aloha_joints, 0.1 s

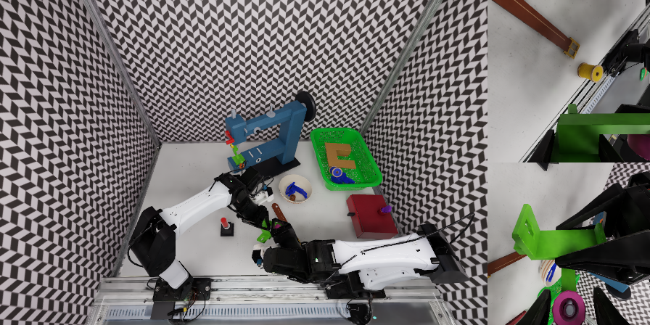R joints 88 75 54 -43 56 -46, 153 -35 196, 83 20 -52, 42 38 82, 47. L joints -44 92 73 -59 34 -12, 170 12 162, -27 -53 -80, -50 -64 59, 36. Camera -120 72 884, 63 1 -78, -1 -100 -2
[-0.768, 1.603, 1.276, -1.031, 0.593, -0.202, 0.39, 1.529, 1.310, 0.940, -0.750, 0.969, -0.799, 0.52]

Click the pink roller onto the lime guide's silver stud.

[-0.761, 1.605, 1.281, -1.010, 0.565, -0.217, 0.00, 1.563, 1.312, 0.974, -0.811, 0.972, -0.757, 0.54]
